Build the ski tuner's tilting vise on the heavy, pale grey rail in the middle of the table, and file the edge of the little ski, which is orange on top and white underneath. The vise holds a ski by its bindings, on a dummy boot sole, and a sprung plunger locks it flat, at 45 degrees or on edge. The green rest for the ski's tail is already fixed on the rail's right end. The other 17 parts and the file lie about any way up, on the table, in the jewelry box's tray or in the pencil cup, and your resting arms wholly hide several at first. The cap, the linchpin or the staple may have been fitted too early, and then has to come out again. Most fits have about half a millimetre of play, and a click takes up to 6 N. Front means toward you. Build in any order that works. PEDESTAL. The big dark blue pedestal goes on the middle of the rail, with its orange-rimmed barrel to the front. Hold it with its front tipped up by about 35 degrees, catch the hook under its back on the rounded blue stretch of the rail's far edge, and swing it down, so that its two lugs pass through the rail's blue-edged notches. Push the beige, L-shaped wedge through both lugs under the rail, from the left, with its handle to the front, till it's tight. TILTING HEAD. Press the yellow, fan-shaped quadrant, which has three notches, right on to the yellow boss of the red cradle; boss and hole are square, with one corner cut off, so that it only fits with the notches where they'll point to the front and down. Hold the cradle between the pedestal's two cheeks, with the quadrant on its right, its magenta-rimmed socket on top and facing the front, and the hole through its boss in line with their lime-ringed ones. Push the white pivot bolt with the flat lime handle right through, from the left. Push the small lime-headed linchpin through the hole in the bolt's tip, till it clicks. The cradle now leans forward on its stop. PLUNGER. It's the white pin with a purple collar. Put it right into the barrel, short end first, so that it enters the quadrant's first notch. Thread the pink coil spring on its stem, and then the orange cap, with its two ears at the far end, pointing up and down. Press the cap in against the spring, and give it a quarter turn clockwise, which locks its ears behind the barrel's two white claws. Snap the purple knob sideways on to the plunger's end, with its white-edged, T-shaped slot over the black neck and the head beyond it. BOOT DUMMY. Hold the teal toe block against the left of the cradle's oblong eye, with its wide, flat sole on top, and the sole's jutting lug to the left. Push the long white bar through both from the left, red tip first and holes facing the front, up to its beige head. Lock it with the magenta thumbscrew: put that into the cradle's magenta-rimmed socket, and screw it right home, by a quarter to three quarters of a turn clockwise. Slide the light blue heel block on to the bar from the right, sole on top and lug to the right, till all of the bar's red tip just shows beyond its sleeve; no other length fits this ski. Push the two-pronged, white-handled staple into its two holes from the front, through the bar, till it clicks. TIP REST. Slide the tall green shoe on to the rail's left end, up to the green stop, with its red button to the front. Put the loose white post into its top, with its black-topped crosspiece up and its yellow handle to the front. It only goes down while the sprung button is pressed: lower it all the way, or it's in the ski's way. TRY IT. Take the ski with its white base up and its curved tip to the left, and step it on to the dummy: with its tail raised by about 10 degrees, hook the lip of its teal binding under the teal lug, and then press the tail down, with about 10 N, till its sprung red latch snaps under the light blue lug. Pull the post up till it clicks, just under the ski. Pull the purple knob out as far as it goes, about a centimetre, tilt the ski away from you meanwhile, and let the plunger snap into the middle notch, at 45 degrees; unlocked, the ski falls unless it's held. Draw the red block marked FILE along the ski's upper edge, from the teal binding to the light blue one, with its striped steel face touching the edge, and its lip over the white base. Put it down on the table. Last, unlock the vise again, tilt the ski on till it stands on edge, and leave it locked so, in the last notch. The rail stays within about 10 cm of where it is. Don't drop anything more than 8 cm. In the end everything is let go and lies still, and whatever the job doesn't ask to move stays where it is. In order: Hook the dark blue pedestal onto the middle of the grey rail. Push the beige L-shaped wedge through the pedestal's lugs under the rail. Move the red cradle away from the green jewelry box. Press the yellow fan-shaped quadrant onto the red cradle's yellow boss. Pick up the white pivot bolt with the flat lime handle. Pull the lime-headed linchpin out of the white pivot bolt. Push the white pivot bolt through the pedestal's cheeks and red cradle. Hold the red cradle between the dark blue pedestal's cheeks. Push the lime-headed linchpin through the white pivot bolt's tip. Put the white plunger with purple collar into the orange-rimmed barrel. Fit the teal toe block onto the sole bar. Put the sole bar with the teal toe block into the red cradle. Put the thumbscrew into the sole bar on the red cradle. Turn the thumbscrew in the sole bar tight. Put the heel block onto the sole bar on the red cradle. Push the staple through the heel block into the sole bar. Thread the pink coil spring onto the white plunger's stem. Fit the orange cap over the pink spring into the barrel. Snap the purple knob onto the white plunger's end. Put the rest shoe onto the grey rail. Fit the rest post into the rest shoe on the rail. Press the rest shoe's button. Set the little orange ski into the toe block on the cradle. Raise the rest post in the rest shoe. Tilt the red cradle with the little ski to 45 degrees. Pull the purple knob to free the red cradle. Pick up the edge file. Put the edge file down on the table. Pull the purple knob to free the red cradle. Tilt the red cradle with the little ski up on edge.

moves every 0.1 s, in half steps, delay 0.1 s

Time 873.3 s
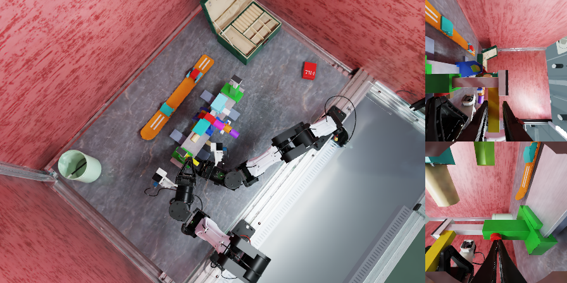C578 R475803296409500542500600501000 L478781296515501599502400501022

R488498530
R488498530 L497504501
R489498528 L497510501
R488498530 L500510500503500499500
R488498530 L501512498
R488498530 L503514499501498498500
R489498528 L503516497
